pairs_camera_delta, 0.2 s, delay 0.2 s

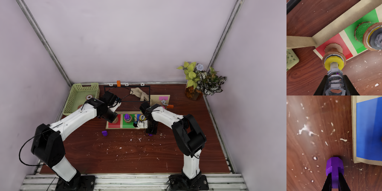R 53 235 910, 0 63 77, 16 -76 62, 8. L -203 134 881, 4 34 94, 83 51 -21, 25. Camera 900, -1 -63 -77

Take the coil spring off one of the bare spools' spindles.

R: grip=-8 | L: position x=-1 y=-1 z=-4 rotation rx=-0.7 ry=-4.6 rz=-13.1 grip=-25
